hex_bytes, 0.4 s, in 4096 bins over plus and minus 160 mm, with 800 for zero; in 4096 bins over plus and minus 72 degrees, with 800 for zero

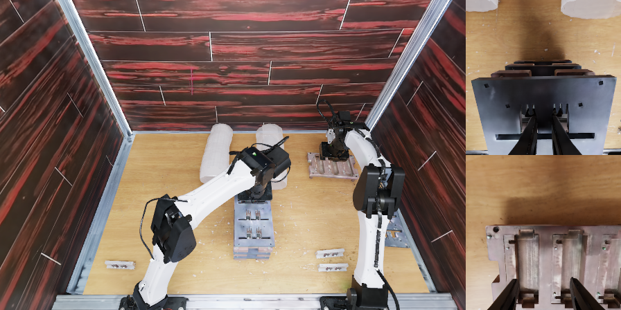R 389 812 639, 2 96 27, 100 1 -8, 51. L 60 719 398, -1 98 18, 100 1 0, 12. Camera 890, 0 78 63, 100 1 0

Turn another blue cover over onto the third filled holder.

7FD8007F88008008006D57FF8087FC800800800FFF
